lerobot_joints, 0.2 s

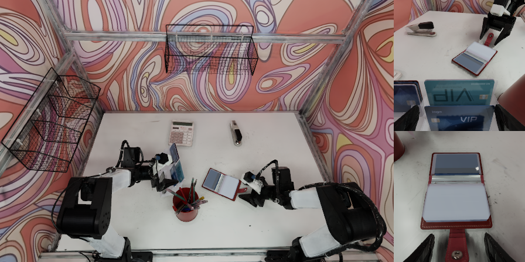R joints 8 90 21 16 -40 -42, 266 -156 23, 36 70 -61, 90 -45 1, 60. L joints -2 94 39 -1 61 52, 312 143 101, 25 -88 -40, -96 -27 -1, 90. Camera -115 59 891, 63 -2 -77, -1 -100 1
{"right_j1.pos": 8.5, "right_j2.pos": 90.4, "right_j3.pos": 20.9, "right_j4.pos": 15.7, "right_j5.pos": -40.1, "right_j6.pos": -42.1, "right_grip.pos": 64, "left_j1.pos": -2.5, "left_j2.pos": 93.6, "left_j3.pos": 39.3, "left_j4.pos": -0.8, "left_j5.pos": 60.6, "left_j6.pos": 52.3, "left_grip.pos": 96}

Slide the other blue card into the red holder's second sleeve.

{"right_j1.pos": 9.1, "right_j2.pos": 91.3, "right_j3.pos": 21.0, "right_j4.pos": 17.3, "right_j5.pos": -41.3, "right_j6.pos": -40.9, "right_grip.pos": 64, "left_j1.pos": -2.5, "left_j2.pos": 93.6, "left_j3.pos": 39.2, "left_j4.pos": -0.8, "left_j5.pos": 60.6, "left_j6.pos": 52.3, "left_grip.pos": 95}
